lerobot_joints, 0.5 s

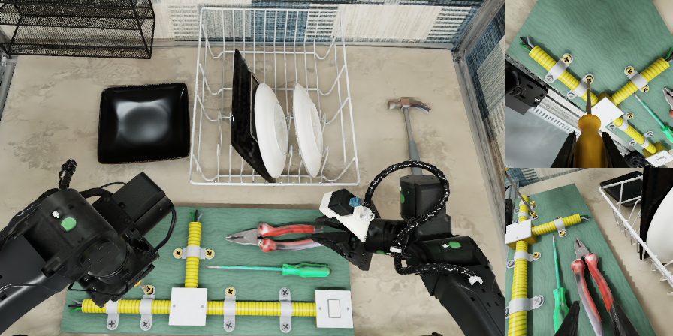R joints 7 61 34 -28 -50 -43, 229 -152 144, 28 80 -54, 92 -38 -9, 30. L joints -45 76 77 -91 0 -88, 145 162 201, -1 -1 -100, 69 -73 -1, 24. Camera 14 -6 881, 42 -3 -91, -3 -100 2
{"right_j1.pos": 6.5, "right_j2.pos": 60.8, "right_j3.pos": 34.1, "right_j4.pos": -27.9, "right_j5.pos": -49.6, "right_j6.pos": -42.6, "right_grip.pos": 32, "left_j1.pos": -45.2, "left_j2.pos": 75.7, "left_j3.pos": 76.7, "left_j4.pos": -90.6, "left_j5.pos": 0.3, "left_j6.pos": -88.3, "left_grip.pos": 25}

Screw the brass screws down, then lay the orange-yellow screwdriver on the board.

{"right_j1.pos": 6.5, "right_j2.pos": 60.8, "right_j3.pos": 34.1, "right_j4.pos": -27.9, "right_j5.pos": -49.6, "right_j6.pos": -42.6, "right_grip.pos": 32, "left_j1.pos": -45.0, "left_j2.pos": 76.3, "left_j3.pos": 75.6, "left_j4.pos": -89.5, "left_j5.pos": 0.4, "left_j6.pos": -86.4, "left_grip.pos": 0}
